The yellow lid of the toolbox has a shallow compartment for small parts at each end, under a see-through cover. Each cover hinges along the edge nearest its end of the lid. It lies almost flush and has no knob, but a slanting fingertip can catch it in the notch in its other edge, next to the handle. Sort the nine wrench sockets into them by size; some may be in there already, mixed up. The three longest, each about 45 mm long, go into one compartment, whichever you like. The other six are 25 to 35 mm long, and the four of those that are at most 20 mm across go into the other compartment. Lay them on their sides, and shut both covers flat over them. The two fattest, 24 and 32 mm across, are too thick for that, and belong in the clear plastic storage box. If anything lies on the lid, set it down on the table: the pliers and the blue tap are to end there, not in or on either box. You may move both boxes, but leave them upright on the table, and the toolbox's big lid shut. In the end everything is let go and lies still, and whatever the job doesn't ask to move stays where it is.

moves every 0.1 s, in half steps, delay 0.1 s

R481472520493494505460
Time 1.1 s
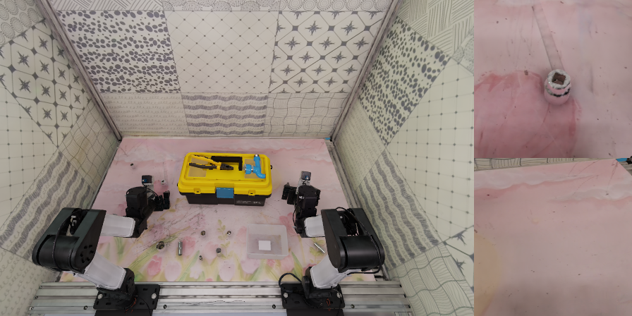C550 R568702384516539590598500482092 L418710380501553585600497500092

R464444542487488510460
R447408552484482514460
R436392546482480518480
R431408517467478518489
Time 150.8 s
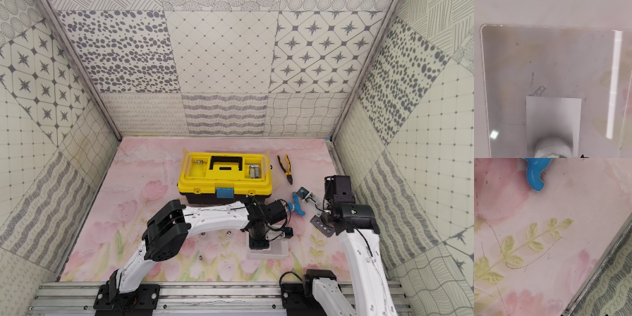C550 R575673334520589542567457560054 L525714327519598500497500400035

L498494500
L500486500
L500478500
L500474500
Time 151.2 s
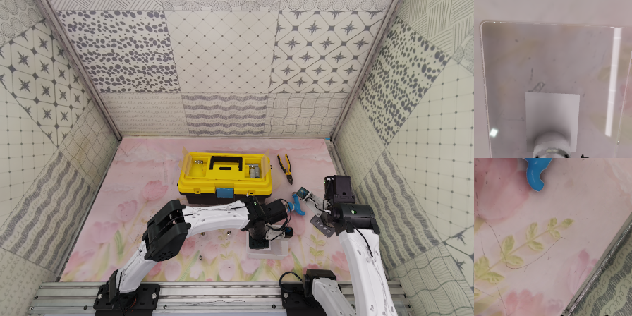C550 R575673334520589542567457560054 L525712327519598499497500400035

L496472499
L498468498
L496466498
L496464498
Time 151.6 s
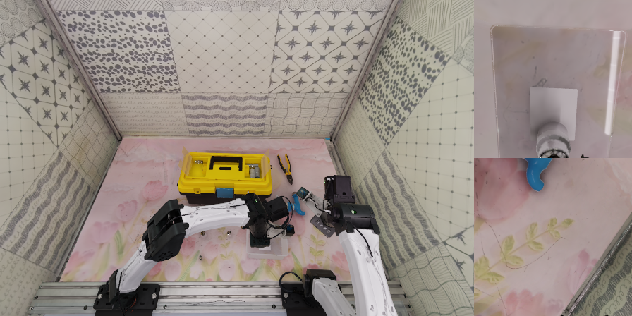C550 R575673334520589542567457560054 L525709327518598499497500400035

L496464498
L496462498
L496462498
L494462497
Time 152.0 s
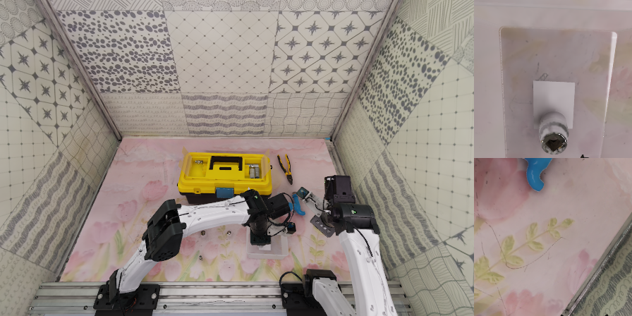C550 R575673334520589542567457560054 L525704327518598499497500400035

L494456497
L494450497
L474440499499502492500
L449438502496502485500
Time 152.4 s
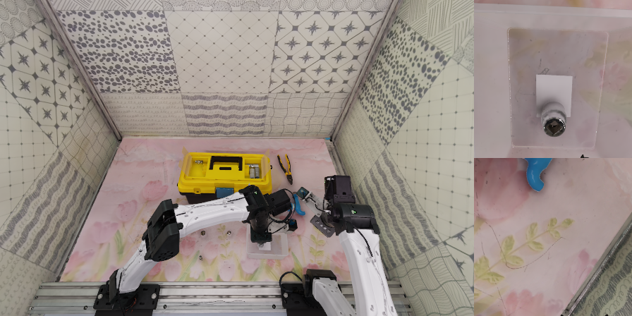C550 R575673334520589542567457560054 L525699328519598499496500400035

L423454506493500479500
L421458520492498467500
L446464529495498463500
L457480535495496459500
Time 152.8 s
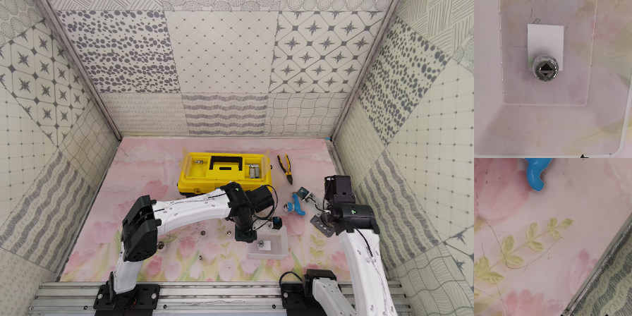C550 R575673334520589542567457560054 L511696327521598495498495400035

L465492534495496457500
L452500532495494457500
L472486531499496462500
L476482531504496456500
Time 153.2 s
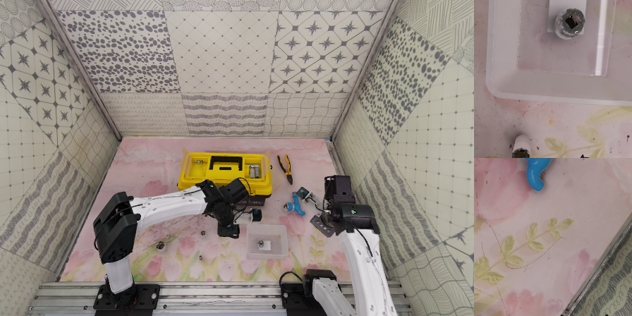C550 R575673334520589542567457560054 L500700332533594492503490401035

L474486529504496452500
L461496523502496454500
L479486524505498462500
L494482519511502459500
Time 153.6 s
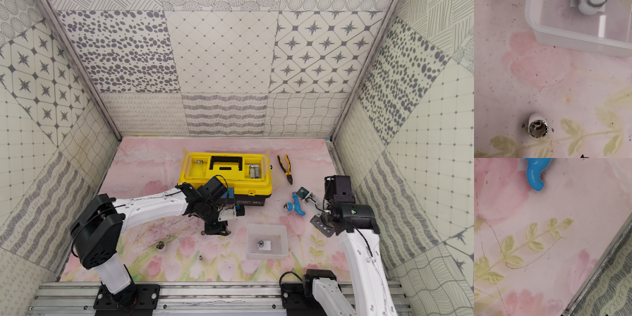C550 R575673334520589542567457560054 L491703336546589493508488401035

L497482512513506457500
L487488504512506457500
L489484511513504461500
L499478510515506462500
